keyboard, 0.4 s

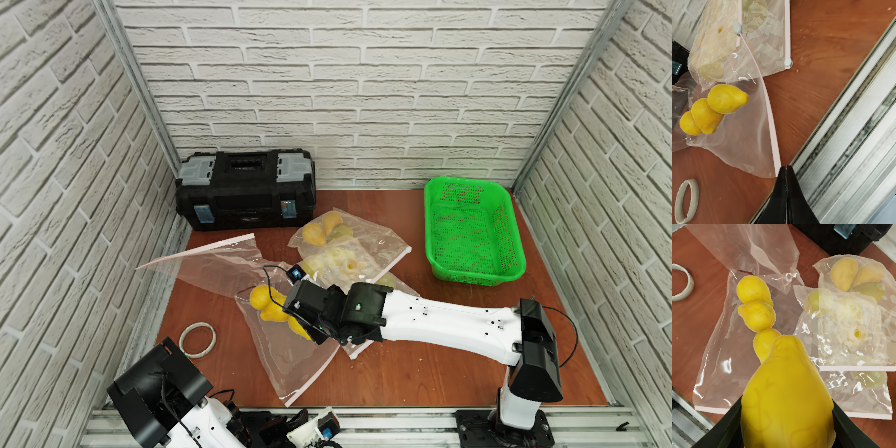R -37 696 328, -28 81 52, 74 -16 65, 57. L -68 811 143, 26 62 74, 56 53 -64, 0. Camera 883, 0 78 63, 100 0 0

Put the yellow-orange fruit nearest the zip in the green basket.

R> d42 r1 w40 e8 j3 x5
